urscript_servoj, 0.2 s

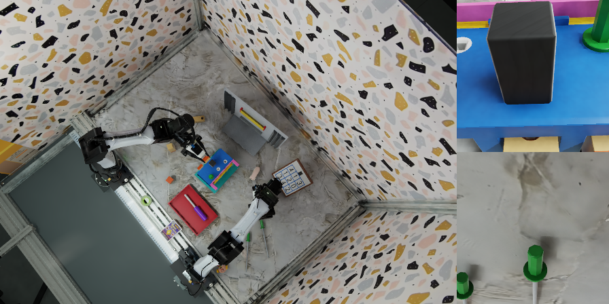R joints 8 125 103 -84 19 -50, 359 -313 77, -21 -36 -91, 87 -50 -1, 35. L joints -22 96 63 -9 53 36, 337 32 187, 13 -91 -40, -99 -14 -2, 25. Camera 289 -169 1508, 10 12 -99, 76 -65 0
servoj([0.1368, 2.1879, 1.7896, -1.4724, 0.3270, -0.8649]) # right
rq_move(159) # right
servoj([-0.3755, 1.6833, 1.1007, -0.1558, 0.9254, 0.6350]) # left
rq_move(186) # left

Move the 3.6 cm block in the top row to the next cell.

rq_move(157) # right
servoj([-0.3802, 1.7081, 1.1257, -0.1579, 0.9440, 0.6377]) # left
rq_move(255) # left
